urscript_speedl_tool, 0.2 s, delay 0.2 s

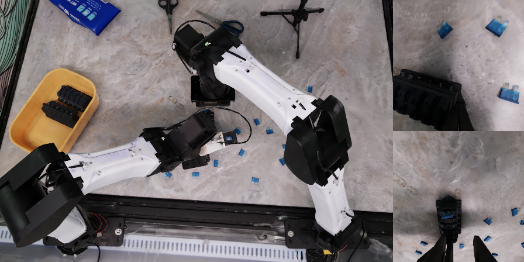R 19 750 318, 1 100 1, 100 -1 0, 31. L -5 825 227, 36 88 31, 21 25 -95, 0. Camera 845, -3 95 31, 100 3 0

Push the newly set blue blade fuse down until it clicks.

speedl(in_tool([0.009, -0.025, 0.018, -0.01, -0.01, 0.01]), a=5) # right
rq_move(169) # right
speedl(in_tool([0.001, 0.002, -0.001, 0.00, 0.00, 0.00]), a=5) # left
rq_move(255) # left
